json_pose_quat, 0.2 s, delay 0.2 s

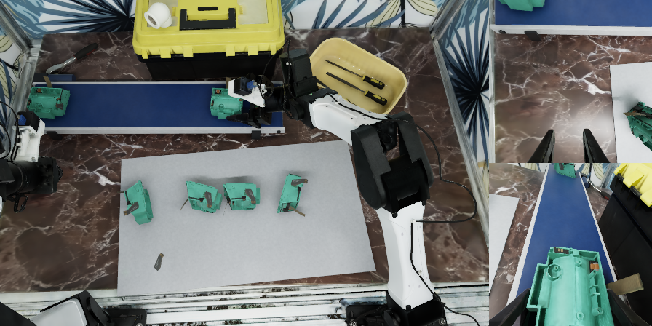R 490 24 74, 18 89 -42, 97 -8 25, 71. L 288 393 143, 42 -1 -91, 0 -100 1, 31. Camera -4 6 871, 39 -1 -92, -2 -100 0
{"right": {"position": [0.490, 0.024, 0.074], "rotation": [0.280, -0.574, -0.618, -0.459], "gripper": 0.071}, "left": {"position": [0.288, 0.393, 0.143], "rotation": [0.006, 0.976, 0.000, 0.216], "gripper": 0.031}}

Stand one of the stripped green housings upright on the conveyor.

{"right": {"position": [0.490, 0.021, 0.069], "rotation": [0.276, -0.577, -0.617, -0.458], "gripper": 0.092}, "left": {"rotation": [0.007, 0.976, 0.000, 0.216]}}
